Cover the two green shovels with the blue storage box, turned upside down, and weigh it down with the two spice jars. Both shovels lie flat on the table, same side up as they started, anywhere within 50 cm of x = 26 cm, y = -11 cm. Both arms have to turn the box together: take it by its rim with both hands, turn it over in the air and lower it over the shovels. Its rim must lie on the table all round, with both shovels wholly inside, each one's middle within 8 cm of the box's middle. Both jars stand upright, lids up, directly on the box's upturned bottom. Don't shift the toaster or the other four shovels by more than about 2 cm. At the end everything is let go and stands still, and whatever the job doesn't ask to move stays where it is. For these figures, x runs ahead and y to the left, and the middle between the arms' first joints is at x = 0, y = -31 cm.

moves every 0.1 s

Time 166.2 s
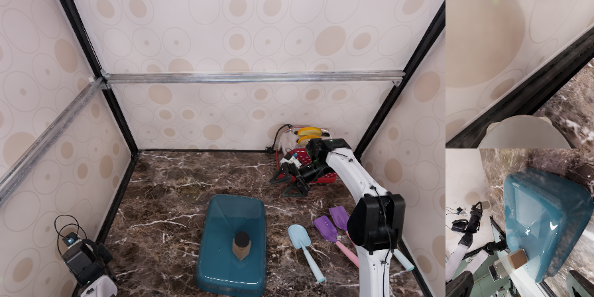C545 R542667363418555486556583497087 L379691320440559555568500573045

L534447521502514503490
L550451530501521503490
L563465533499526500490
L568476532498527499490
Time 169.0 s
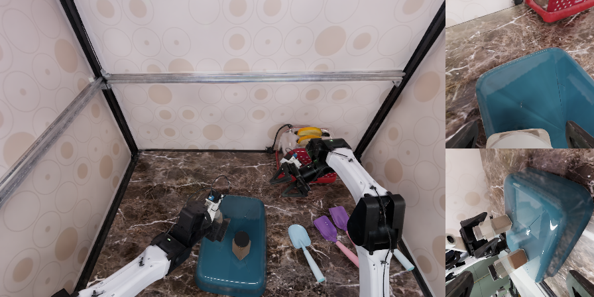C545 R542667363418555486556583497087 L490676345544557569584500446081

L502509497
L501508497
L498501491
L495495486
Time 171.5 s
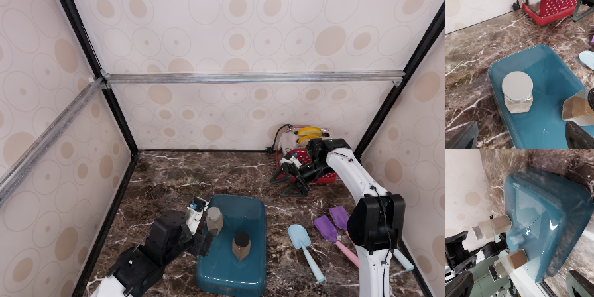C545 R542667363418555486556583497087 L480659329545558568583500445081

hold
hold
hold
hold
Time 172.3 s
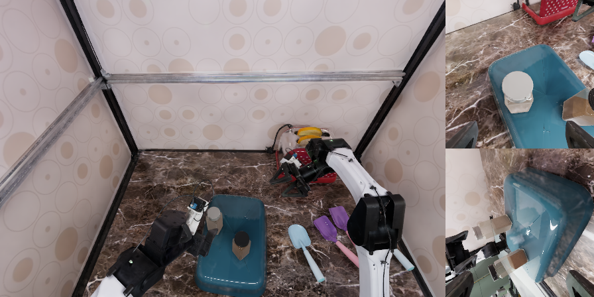C545 R542667363418555486556583497088 L480659329545558568583500445081

done
